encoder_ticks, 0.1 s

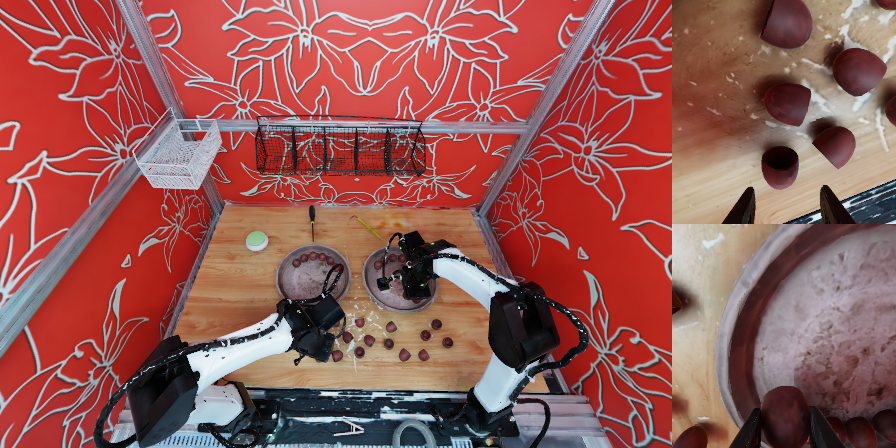R joints 22 104 76 -57 -1 -73, 322 -172 67, 7 5 -100, 99 7 7, 28. L joints -51 78 48 -49 2 -32, 150 102 62, 9 -17 -98, -34 -93 13, 43. Camera -92 60 861, 66 0 -75, 1 -100 1
2294,3229,2917,1400,2038,1219,28,1472,2938,2595,1486,2066,1680,43

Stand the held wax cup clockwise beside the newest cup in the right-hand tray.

2294,3200,2879,1428,2060,1182,23,1464,2965,2620,1459,2052,1649,42
